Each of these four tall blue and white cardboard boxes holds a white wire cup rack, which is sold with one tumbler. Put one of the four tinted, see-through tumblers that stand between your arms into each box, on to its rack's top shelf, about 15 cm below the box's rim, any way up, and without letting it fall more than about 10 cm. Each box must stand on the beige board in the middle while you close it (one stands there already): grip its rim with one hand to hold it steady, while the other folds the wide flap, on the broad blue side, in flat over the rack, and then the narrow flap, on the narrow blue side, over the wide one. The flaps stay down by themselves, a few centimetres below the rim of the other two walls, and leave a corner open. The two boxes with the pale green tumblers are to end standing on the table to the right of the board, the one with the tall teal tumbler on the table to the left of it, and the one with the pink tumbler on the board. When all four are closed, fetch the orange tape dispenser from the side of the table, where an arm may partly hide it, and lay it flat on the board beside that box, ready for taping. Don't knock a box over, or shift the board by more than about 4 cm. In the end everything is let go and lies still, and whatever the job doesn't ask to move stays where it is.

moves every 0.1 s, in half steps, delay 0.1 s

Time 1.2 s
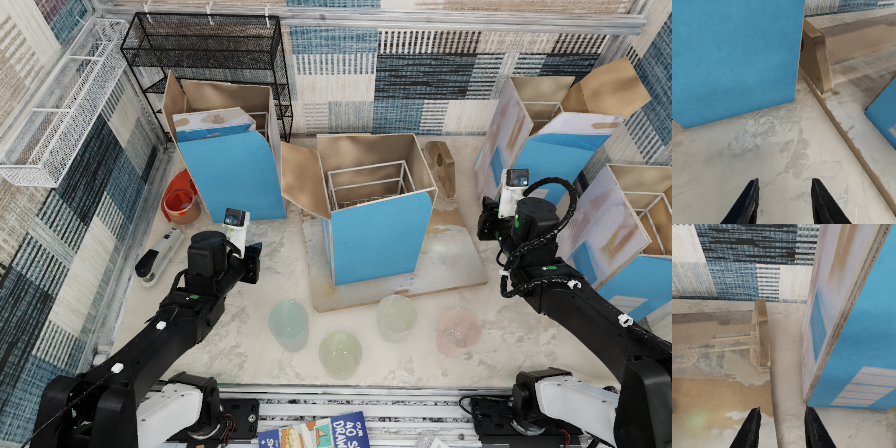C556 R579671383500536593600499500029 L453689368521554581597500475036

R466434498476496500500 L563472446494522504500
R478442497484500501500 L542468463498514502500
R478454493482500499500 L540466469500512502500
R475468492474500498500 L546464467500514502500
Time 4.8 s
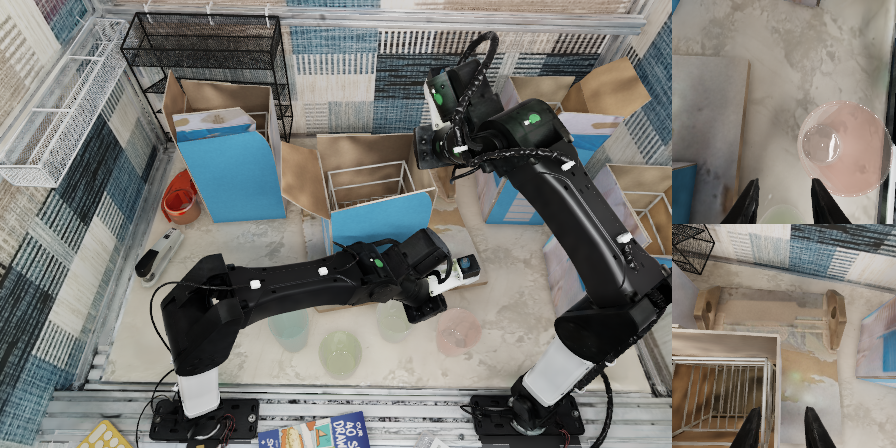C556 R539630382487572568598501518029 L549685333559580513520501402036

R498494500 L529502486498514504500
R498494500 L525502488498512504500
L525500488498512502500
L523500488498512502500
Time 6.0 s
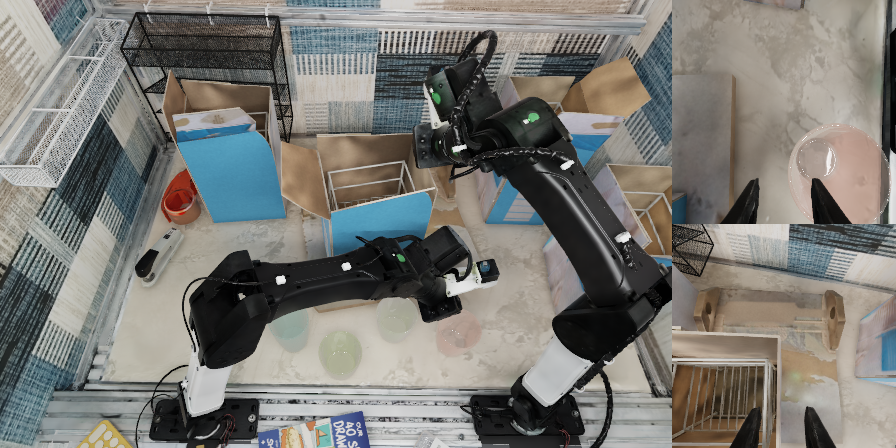C556 R539630382488572568599501517029 L555687332557582508512501401036

L508498493
L504498496
hold
hold
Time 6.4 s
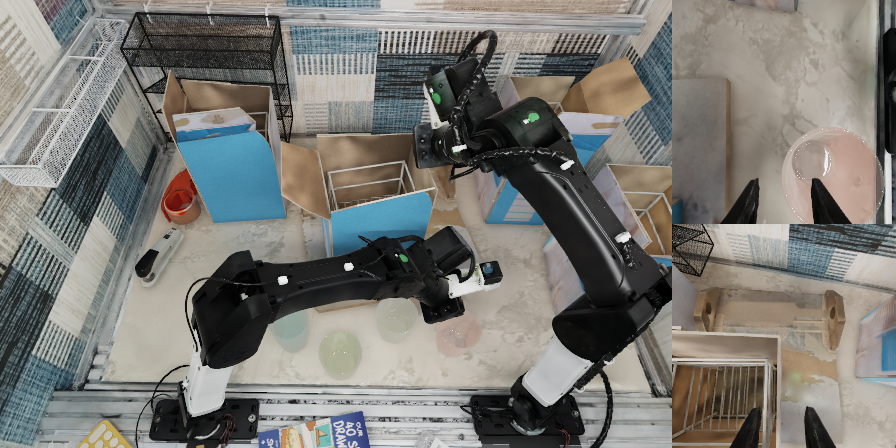C556 R539630382488572568599501517029 L556687331557582506510500400036

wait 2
R494514506
R491528511504500502500
R491544515
R497542510502500502500
R501514510506500506500
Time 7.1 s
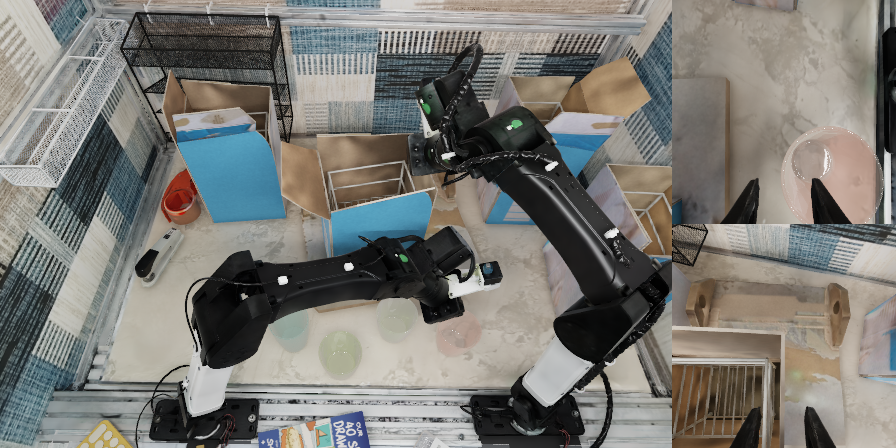C556 R538638383489575566598499517029 L556687331557582506510500400036

R502488506511500507500
R504488502511500507500
R506494500508500505500
R508500499506500504500
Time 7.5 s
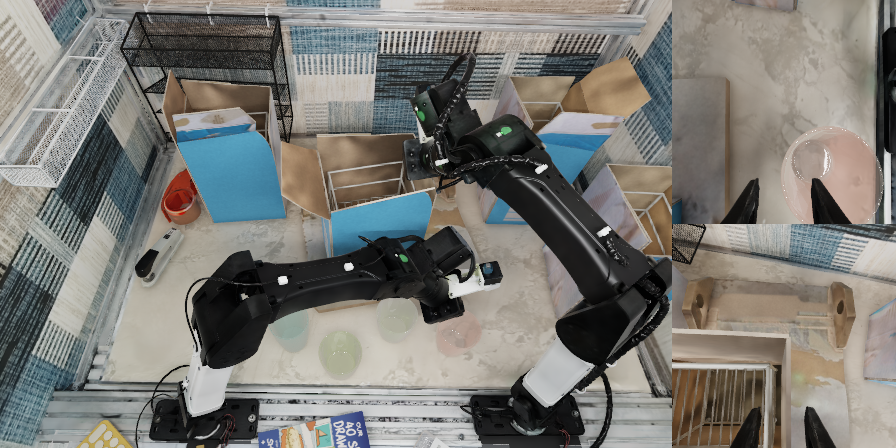C556 R537641385489574566598499517029 L556687331557582506510500400036

R506502502
R506502502
R508502501
R508494499504500504500
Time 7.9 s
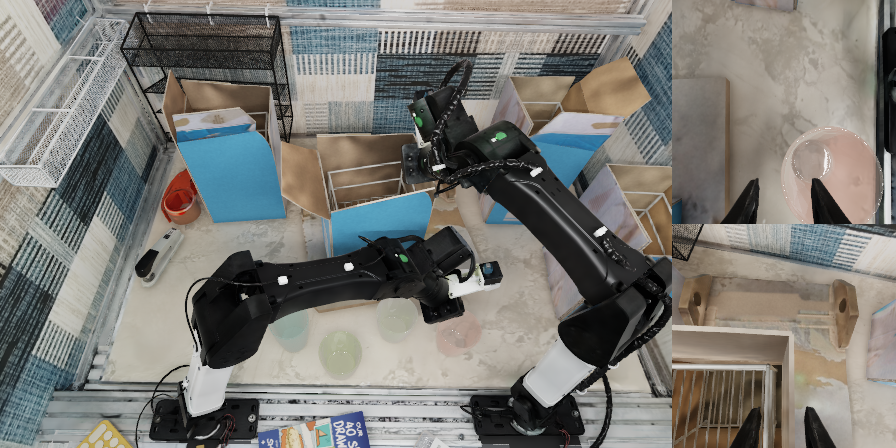C556 R536644385489574566598499517029 L556687331557582506510500400036

R508488499506500504500
R510486499
R510488499
R510488497
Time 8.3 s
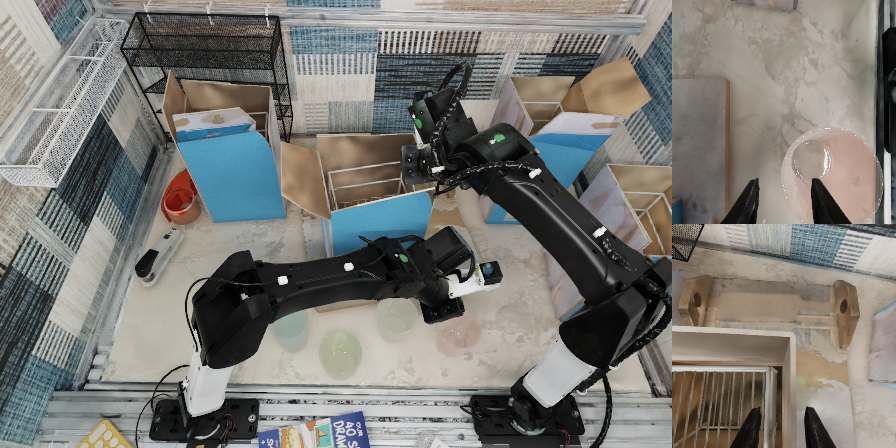C556 R536644385488574567598500517029 L556687331557582506510500400036

R510488497
R510490497
R508492497
R502496500
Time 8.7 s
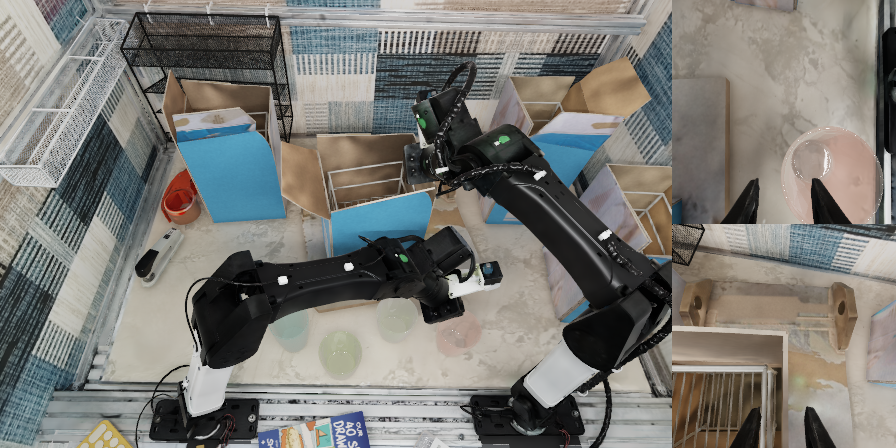C556 R537643385488572568599500517029 L556687331557582506510500400036

hold
hold
hold
R498504500
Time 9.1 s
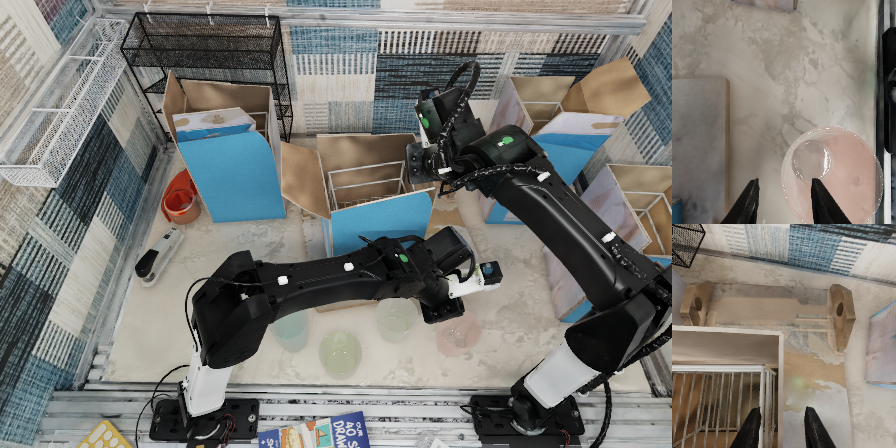C556 R538642385488572569599500517029 L556687331557582506510500400036

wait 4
R500502500498500500472
R500502500498500500472
R500502500498500500490
hold
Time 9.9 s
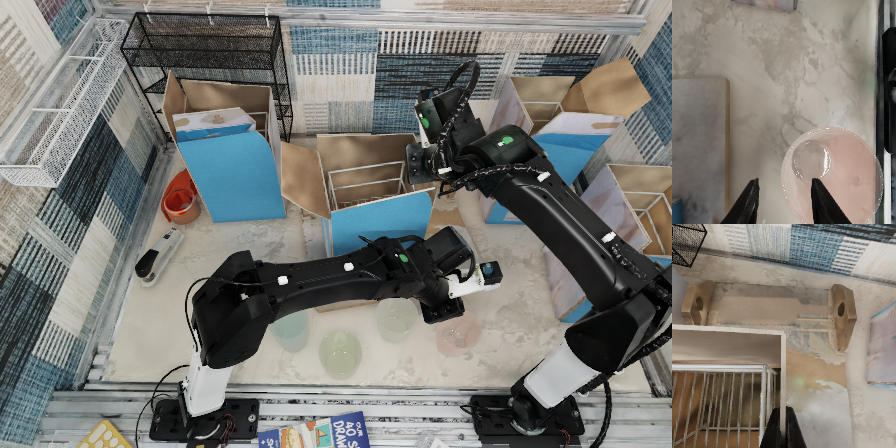C556 R537642385487572568598501518003 L556687331557582506510500400036

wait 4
R498500502
R496498504500500502499
R498490502502504506499
R502482502505506508499
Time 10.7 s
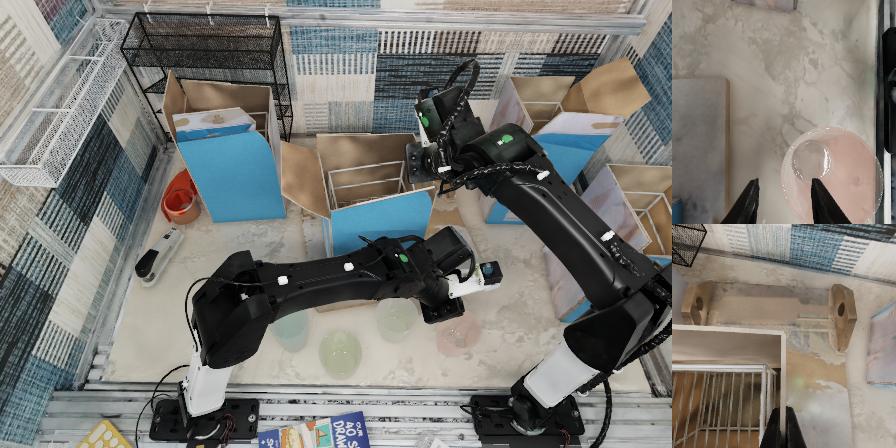C556 R537642385487572568598501518003 L556687331557582506510500400036

R504458502509516511499
R506434500511524515499
R507424489513532517499
R511426481515540517499
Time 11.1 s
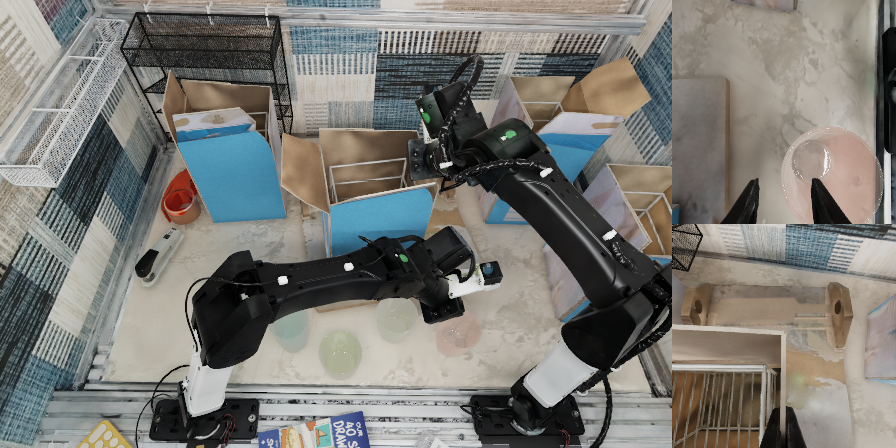C556 R539639385489572569599503512003 L556687331557582506510500400036

R506452468513538513499
R503470462511538511499
R504488468509532509499 L504498504500500498500
R506494474511528511499 L508494505502498496500
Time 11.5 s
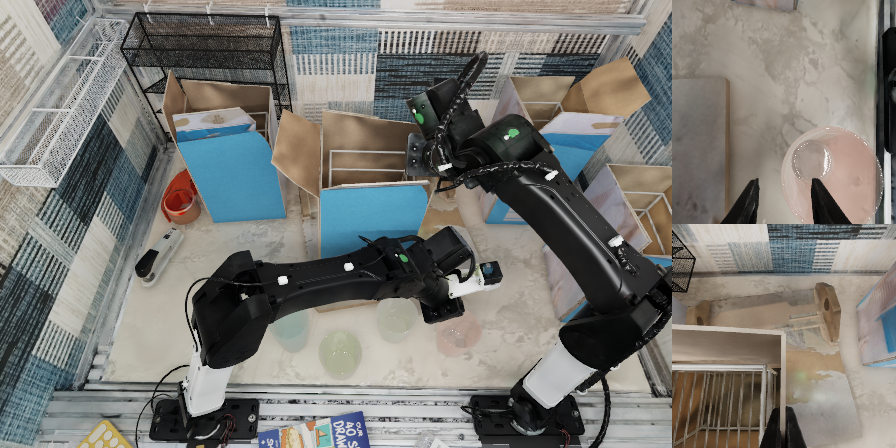C556 R538634381497570571600506499003 L556687331557582506510500400036

R511504483511522509499 L514506505
R513508487511516507499 L520522505502500496500
R509494491513510507499 L520534503
R506482496514508507499 L518546501
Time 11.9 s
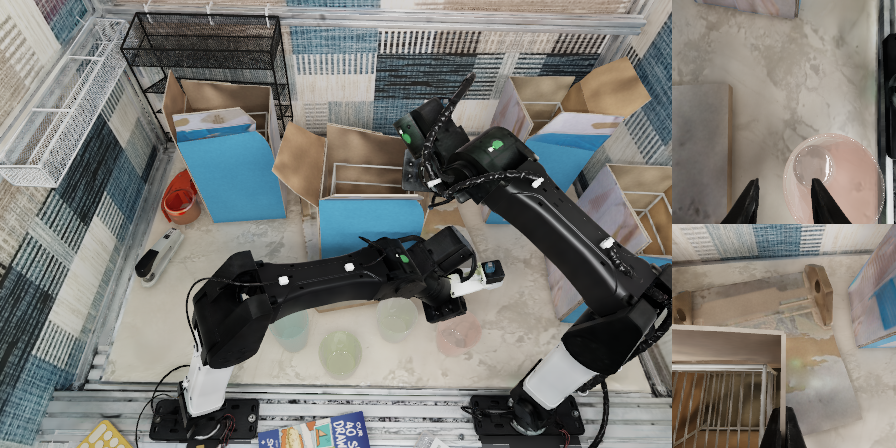C556 R539641377504573568600503491003 L558686331559580507510501400036

R502476498516506507499 L512548501
R502476500514506507499 L504540500
R502482498512506503499 L500540498
R504488498510506501499 L498542498
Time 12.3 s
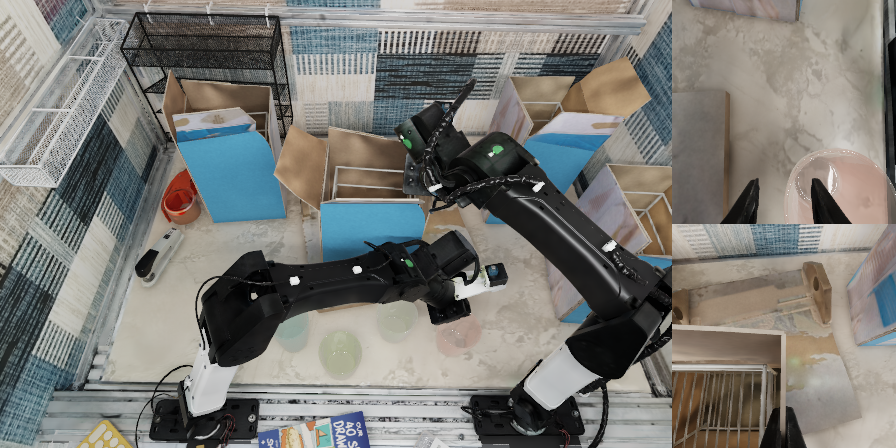C556 R540642377504573568600503491003 L561689332561579507509502400036

R506494496508504499499 L498546496496498506500
R508498495506504498499 L498550496496498506500
R508504493504504496499 L496550496496498506500
R508506493502504494499 L496546496496500506500
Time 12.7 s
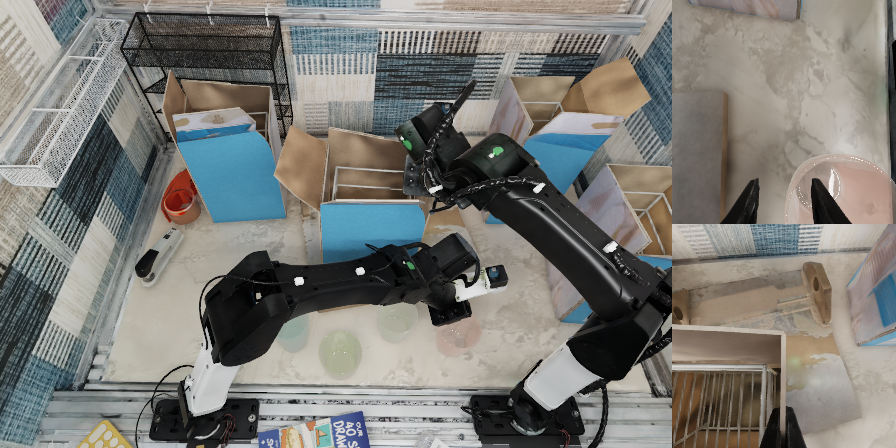C556 R540642376504573568600503491003 L561691332561579508510502400036

R510506493502504494499 L494538496496500506500
R510506493502504494499 L494534496
R510506493502504494499 L494530496
R508506495502504494499 L494528496
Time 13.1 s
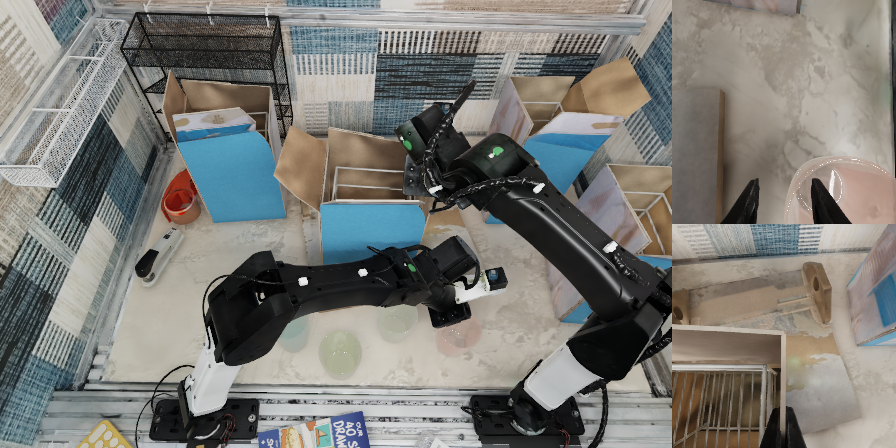C556 R540642376504573568600503491003 L562693332560580507510502400036

R508506493502504494499 L494528496
R510506495502504494499 L494528496
R510506497500504494499 L492526497
R510504497 L494520496
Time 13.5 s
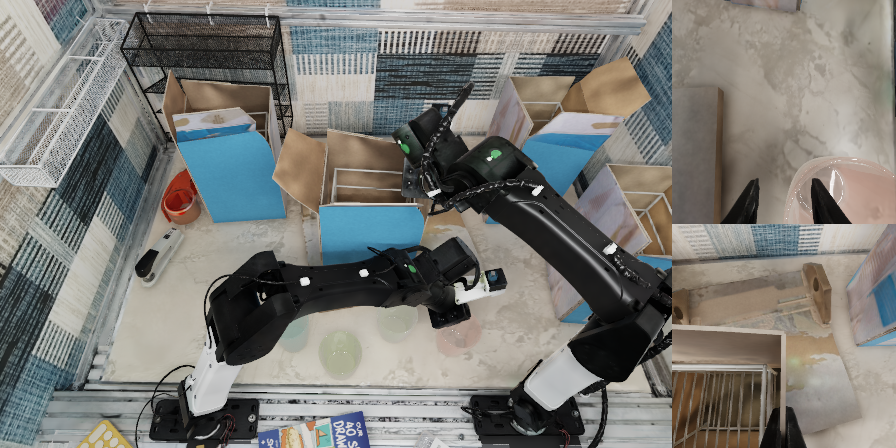C556 R539642375505572569600502491003 L561696332559580507510501400036

R510504499 L496510498
R508504499
R508504499
R508504499
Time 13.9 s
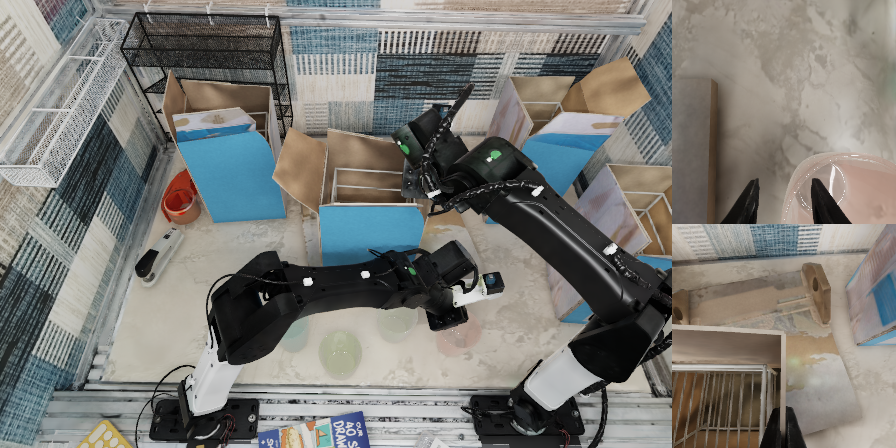C556 R539642375505572569600503490003 L561697331558581507510501400036

R496494494500498500524 L500498500500500498464
R483484491502496502525 L500498500500500498464
R481464489500496506517 L500498500500500500485
R477446489501496508500 L500498502502500500489
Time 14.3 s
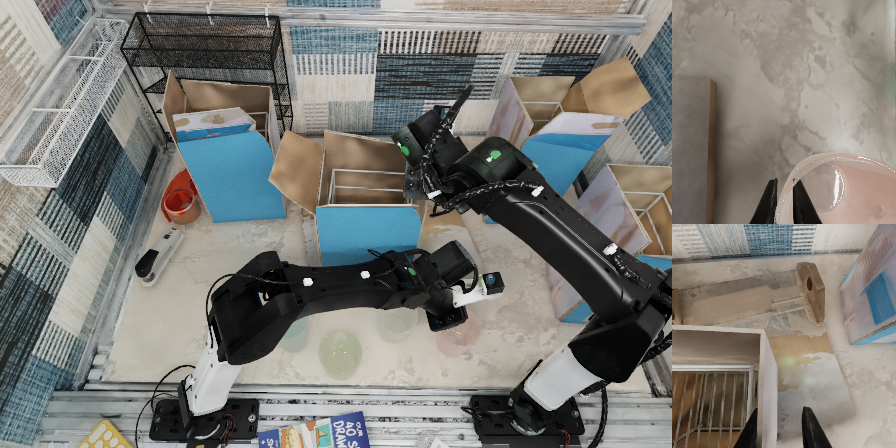C556 R541642375508572569599500489026 L561697331558581506510501400012

R473430490503496512500 L500498502502500500489
R473428488505494512500 L500496502502500498489
R469432488507490512500 L498496500500500500490
R467434492511484511500 L496496500
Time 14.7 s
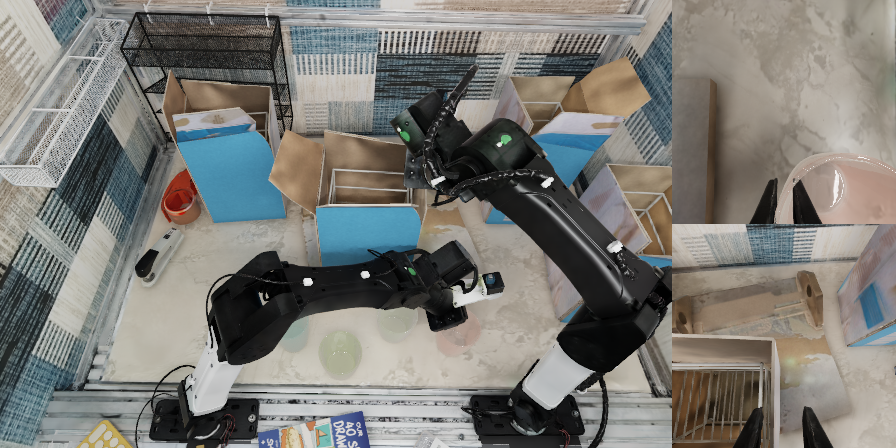C556 R540633374507571570599501489026 L561697331558581506510500400012

R470434498519476511500 L496472500500496500490
R474430504525468510500 L496448502500494498490
R484430507529464510500 L488422499500490496490
R495424508533462514500 L478396493502486494490
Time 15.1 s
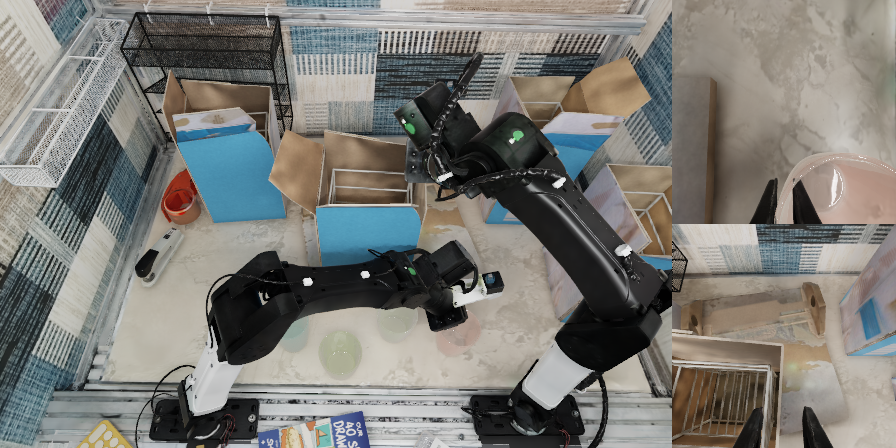C556 R539627373503568573600500496026 L560697331558582506511500401012

R497426510533464516500 L475378492503486488490
R493434514531466516500 L471358486507486484490
R483440515529464516500 L465354482507486480490
R483446515529464516500 L455366479505486484490
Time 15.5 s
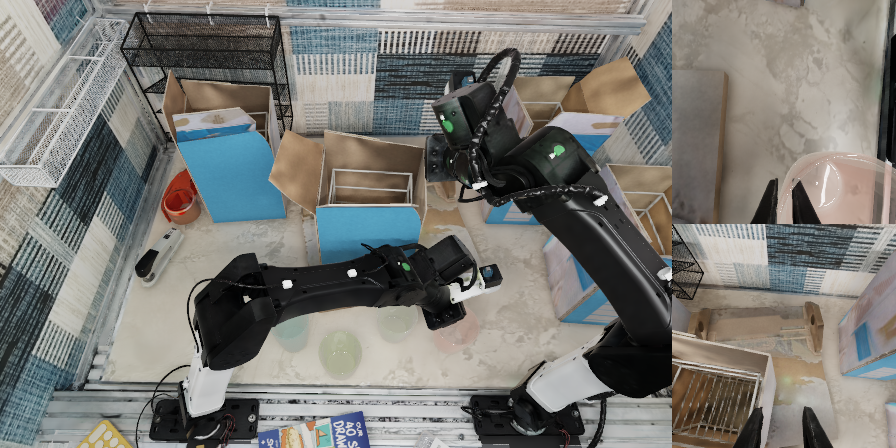C556 R544623374495561579600499507026 L556687330558581509517499401011

R477448512525470516500 L461402483503488488490
R477444510525470516500 L455414485503488492490
R477440512527470518500 L445418486503488492490
R487446511527470516500 L433410482503488492490
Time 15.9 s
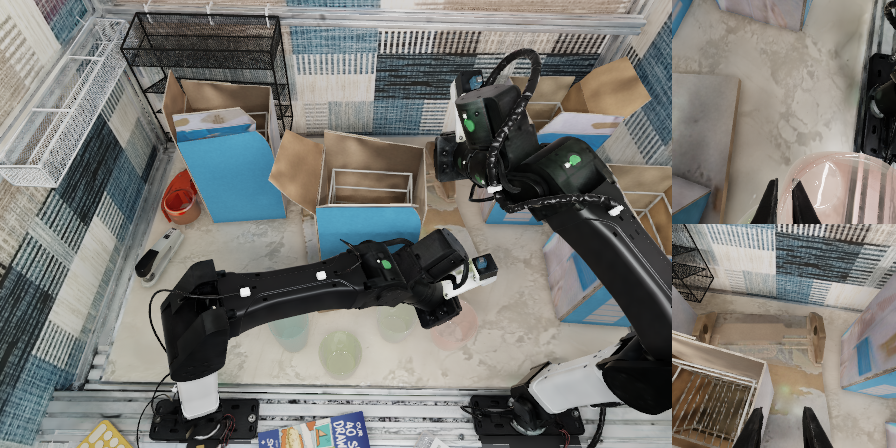C556 R546622375489557582599499514026 L551675327560579513522500402011

R482446507525474516500 L449412485505490490490
R478442505525472516500 L447406489507492486490
R476444508525472516500 L441412492505492488490
R485450509525474514500 L425414491505490490490
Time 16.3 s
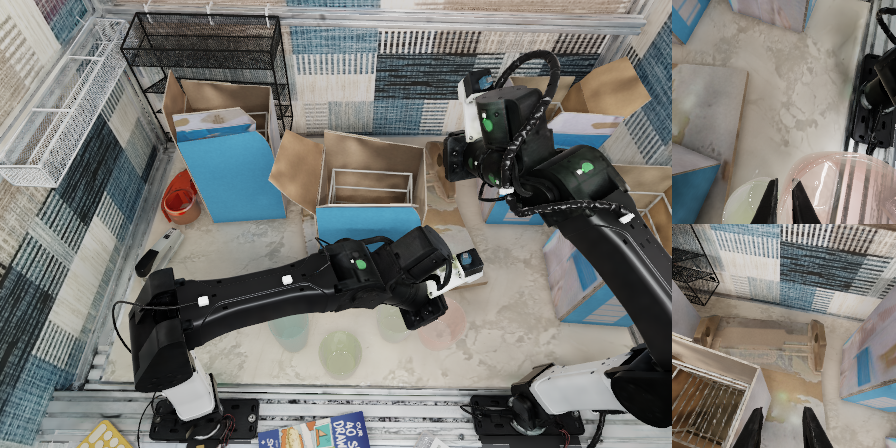C556 R548622377484553583598499520026 L543667324561578516526500403011

R480450505523476515500 L440424496505490492490
R478446503525476514500 L438422498505490490490
R478444503525476514500 L432426503505490492490
R484446505525476514500 L418424503505490492490
